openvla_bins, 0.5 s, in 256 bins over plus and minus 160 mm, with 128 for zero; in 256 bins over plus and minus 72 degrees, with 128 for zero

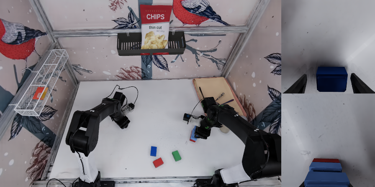R 322 214 869, -15 56 81, 41 -71 57, 63. L -116 183 966, 14 53 83, 69 55 -47, 71. Camera 885, -2 -64 -77

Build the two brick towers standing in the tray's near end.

128 128 128 128 128 128 63 128 128 128 128 127 129 54
